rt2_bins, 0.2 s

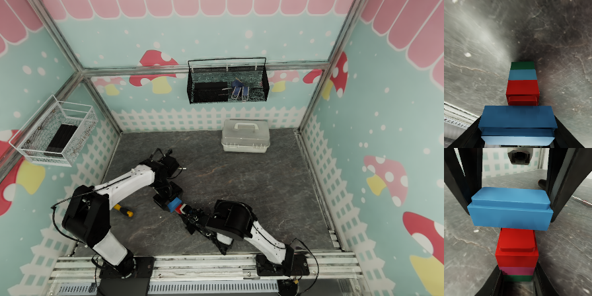R 214 108 18, 57 79 -24, 81 -59 0, 31. L 233 143 79, -17 -16 -97, 77 -64 -2, 63. Camera -100 -79 898, 62 0 -79, -1 -100 -1

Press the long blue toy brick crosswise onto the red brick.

0 128 128 128 128 128 128 255 128 128 129 128 128 128 195
